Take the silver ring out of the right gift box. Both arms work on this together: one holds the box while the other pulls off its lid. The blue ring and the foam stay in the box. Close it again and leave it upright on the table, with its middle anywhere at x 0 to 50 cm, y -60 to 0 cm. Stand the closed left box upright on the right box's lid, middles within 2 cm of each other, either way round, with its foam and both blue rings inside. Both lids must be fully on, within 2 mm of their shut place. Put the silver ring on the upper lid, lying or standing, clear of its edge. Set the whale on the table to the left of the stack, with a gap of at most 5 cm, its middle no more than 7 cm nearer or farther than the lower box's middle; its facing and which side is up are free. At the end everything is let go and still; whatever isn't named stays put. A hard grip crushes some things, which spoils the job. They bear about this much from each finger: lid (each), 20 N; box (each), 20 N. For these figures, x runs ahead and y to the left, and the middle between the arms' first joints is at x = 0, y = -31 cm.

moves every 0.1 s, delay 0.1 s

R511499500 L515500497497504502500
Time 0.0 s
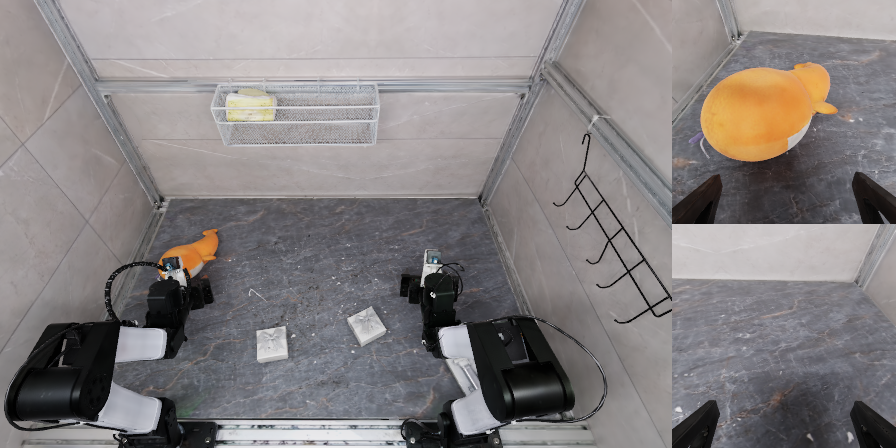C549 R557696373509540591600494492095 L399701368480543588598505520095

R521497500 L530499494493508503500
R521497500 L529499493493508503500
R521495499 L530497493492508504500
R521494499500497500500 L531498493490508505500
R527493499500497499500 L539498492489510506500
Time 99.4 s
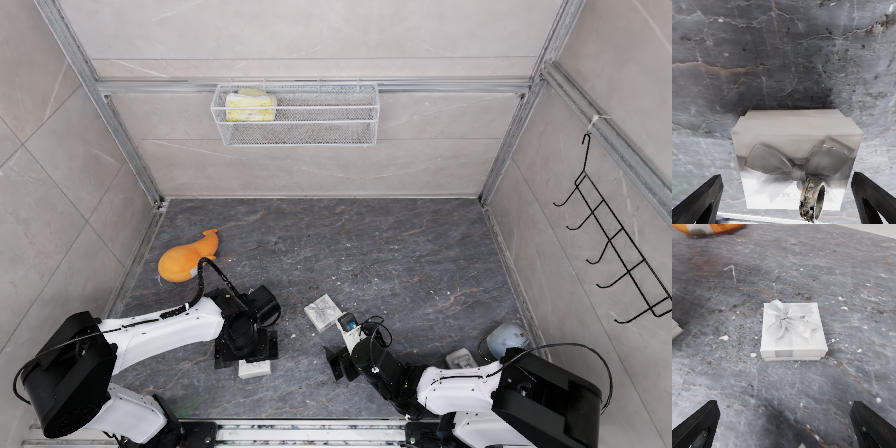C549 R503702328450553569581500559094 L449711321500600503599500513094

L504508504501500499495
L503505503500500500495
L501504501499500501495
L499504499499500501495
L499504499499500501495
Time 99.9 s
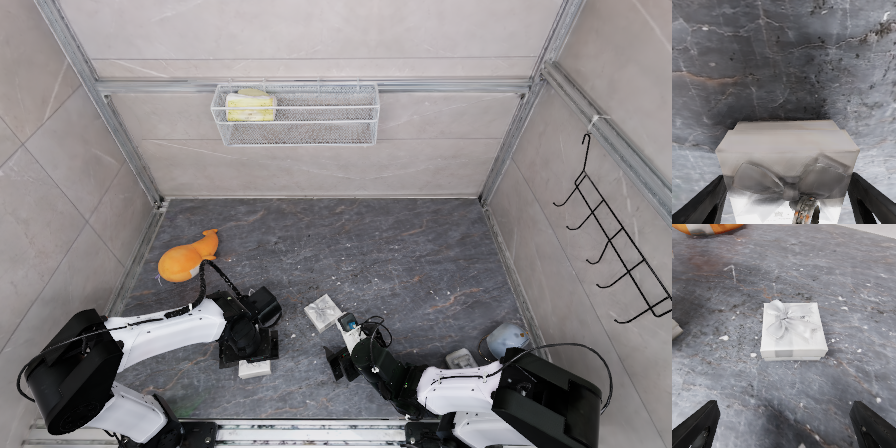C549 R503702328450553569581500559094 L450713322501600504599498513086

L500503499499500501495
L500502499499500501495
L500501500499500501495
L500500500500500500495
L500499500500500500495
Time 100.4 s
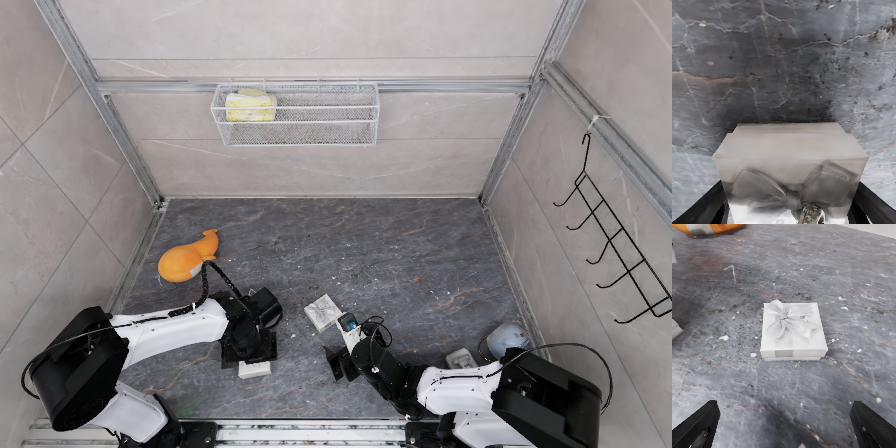C549 R503702328450553569581500559094 L449714322500600503599500513078

L501499501500500500495
L501499501500500500495
hold
hold
hold
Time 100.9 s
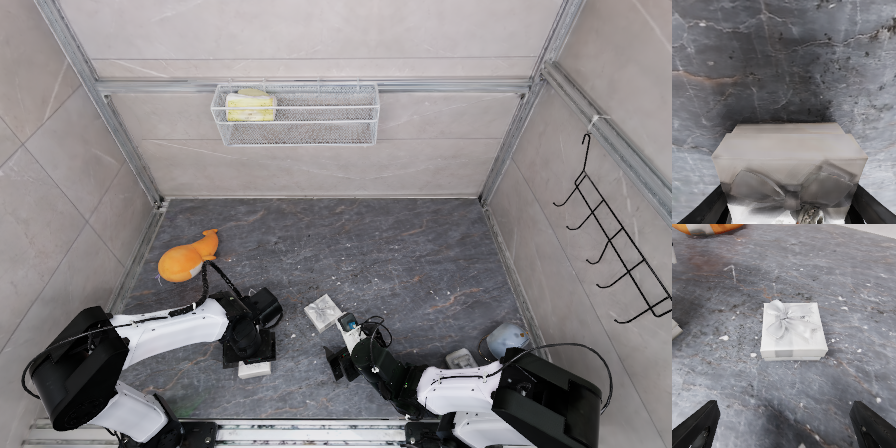C549 R503702328450553569581500559094 L449714322500600503599500513073

L502486502500500500495
L504473504500500500508
L514468511500496499500
L522469516500492499500
L520478513499491500500
L521485513498488502500
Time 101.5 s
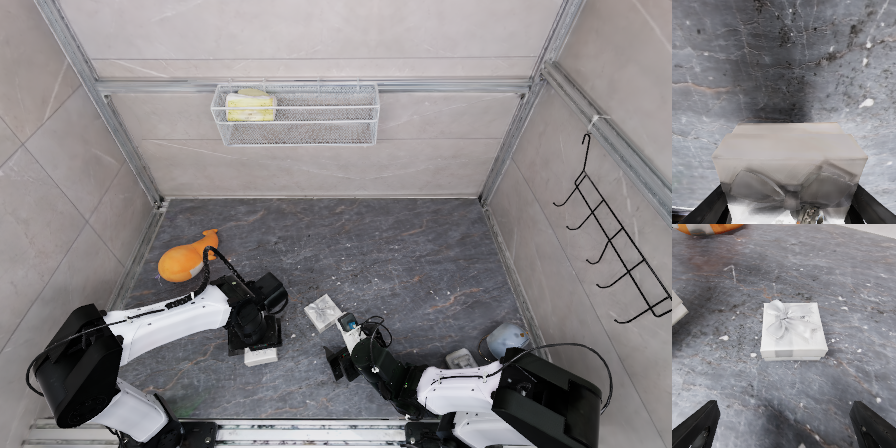C549 R503702328450553569581500559094 L455705328502600505599497516073

L524486512497487502500
L523487512498488501500
L526487515499487500500
L527488515498486501500
L525491513498488501500
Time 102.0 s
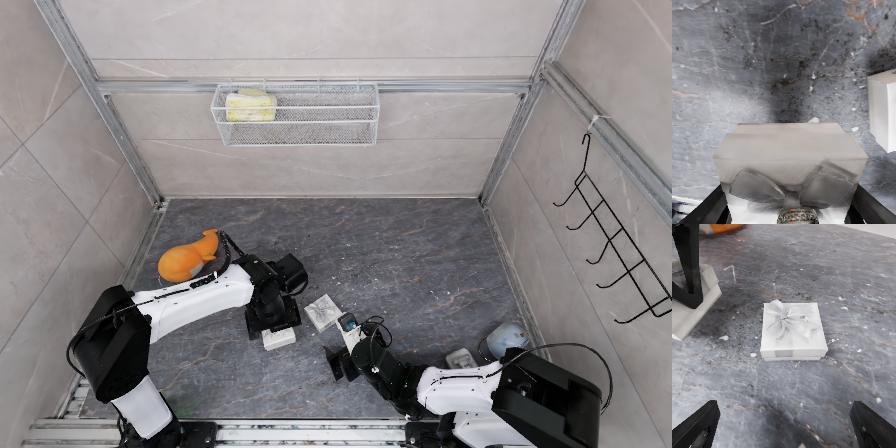C549 R503702328450553569581500559094 L464700335501600504596498529073

L527493515498488501500
L527495515498487501500
L525497513498488501500
L524498512498488501500
L520499508498489501500
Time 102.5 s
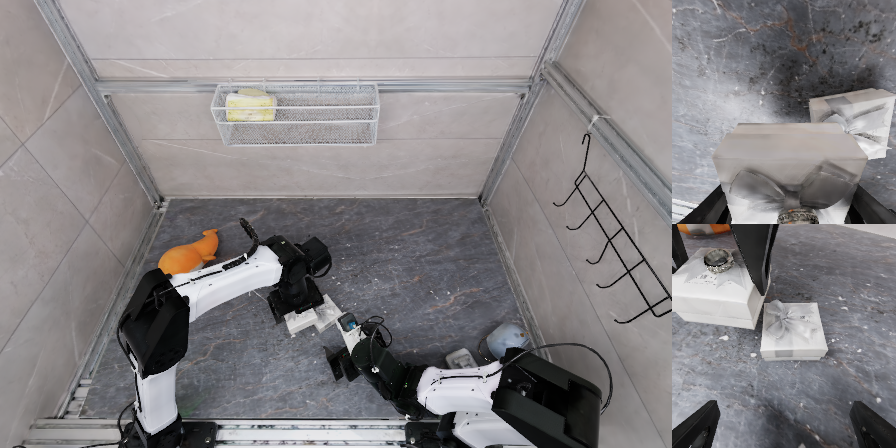C549 R503702328450553569581500559094 L476698345500600504591498542073

L520498508498490501500
L517499505498492501500
L512499501498494501500
L509499500498494501500
L508499499498495501500
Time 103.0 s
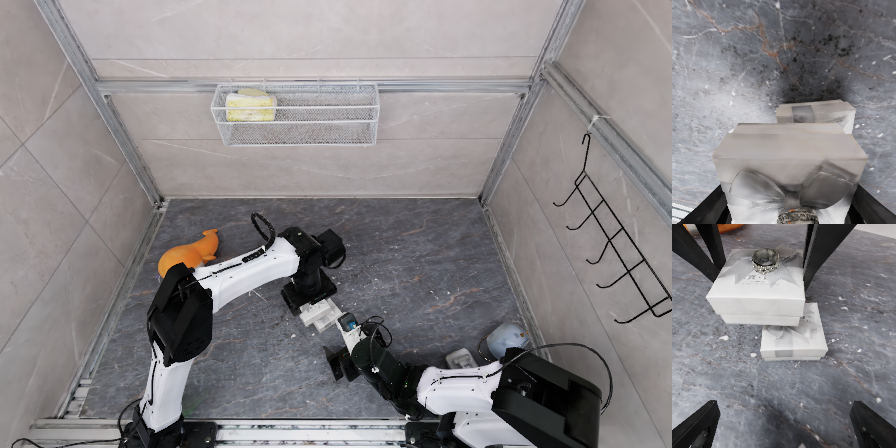C549 R503702328450553569581500559094 L483698350499600504586499551073

L509499500498495501500
L509499500498496501500
L508500499498496501500
L508500499498496500500
L506500497498497500500
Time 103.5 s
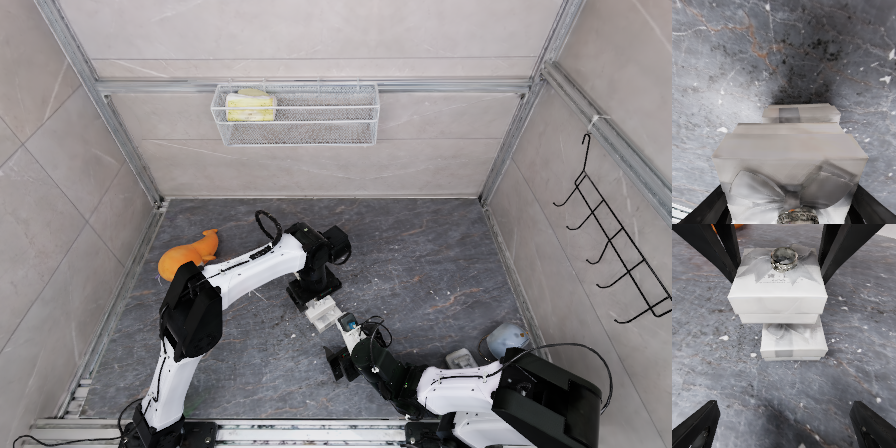C549 R503702328450553569581500559094 L486698352499600504584499554073

L505499496
L504499495
L503499494
L503500494
L503500494
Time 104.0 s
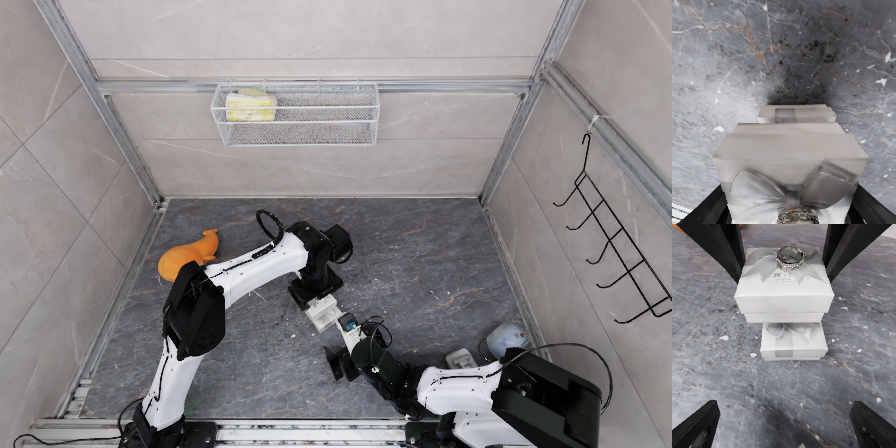C549 R503702328450553569581500559094 L487698352499600504583499556073

L503500495
L502500496
L501500498
hold
hold
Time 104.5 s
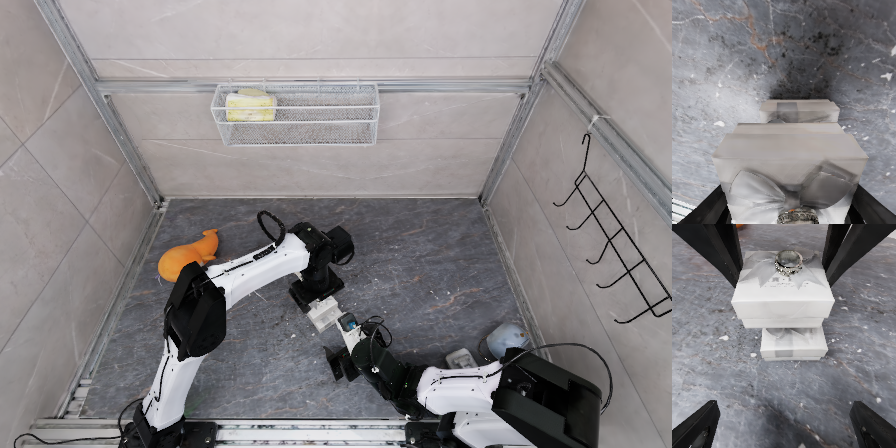C549 R503702328450553569581500559094 L487698351499600502583500556073

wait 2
L500504501
L500508501
L500511501
L500513501
L500516500
L500516500
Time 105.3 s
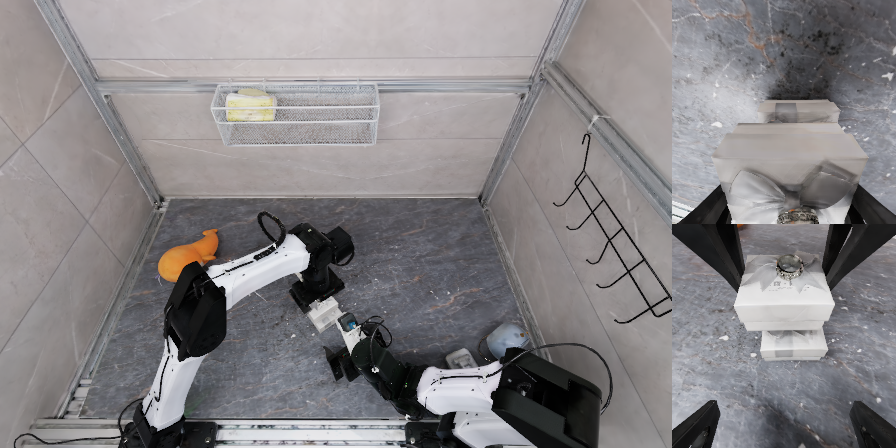C549 R503702328450553569581500559094 L488699351499600502583500556073

L500516500
L500512500
L500509501
L500507501
L499507500
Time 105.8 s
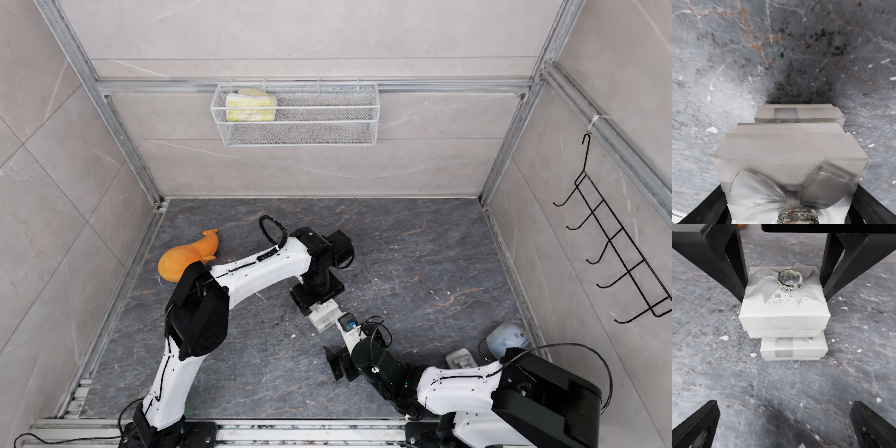C549 R503702328450553569581500559094 L488702351499600502583499556073

L499507500
L499507500
L499505500
L499503500
hold
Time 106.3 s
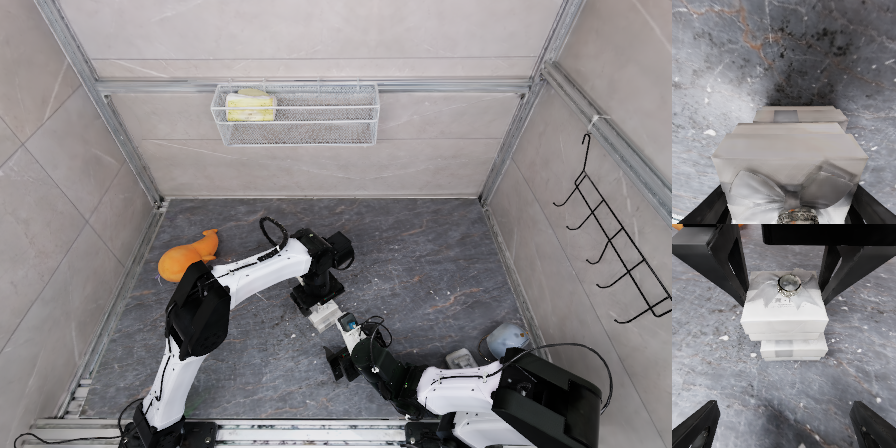C549 R503702328450553569581500559094 L488703351499600502583500556073

hold
hold
hold
L500499500499500500522
L500498500499500500522
